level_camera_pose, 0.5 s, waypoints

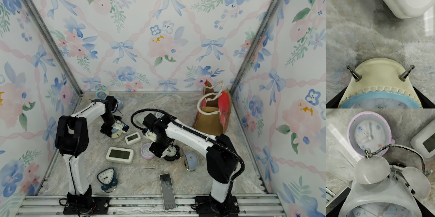R -1 764 349, -4 100 2, 57 1 82, 79. L -298 849 512, 0 100 0, -33 0 -94, 83. Camera 877, 1 78 63, 100 -1 0
R500691337496600502557501582079 L425712378500600500467500406083

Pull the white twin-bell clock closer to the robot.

R475694311500600508600500498062 L425712378500600501466501406068
